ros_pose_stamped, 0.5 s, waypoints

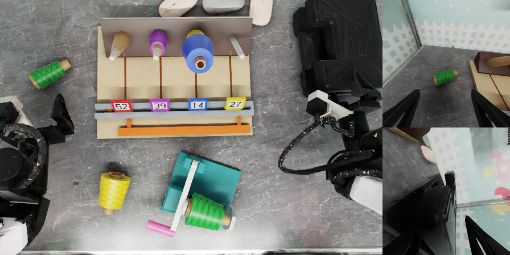R 453 -376 88, 98 9 -20, 22 -33 92, 70. L 390 311 100, 94 14 -32, 16 -99 2, 92. Camera 278 -4 719, 10 -3 -99, 0 -100 3
right_pose: {position: {x: 0.4525, y: -0.3762, z: 0.0877}, orientation: {x: 0.614, y: 0.471, z: 0.535, w: 0.338}}
right_gripper: {position: 0.0702}
left_pose: {position: {x: 0.3899, y: 0.3107, z: 0.0997}, orientation: {x: -0.808, y: -0.069, z: -0.583, w: 0.037}}
left_gripper: {position: 0.0918}

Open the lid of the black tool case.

right_pose: {position: {x: 0.4515, y: -0.4149, z: 0.1572}, orientation: {x: 0.648, y: 0.310, z: 0.658, w: 0.223}}
right_gripper: {position: 0.0689}
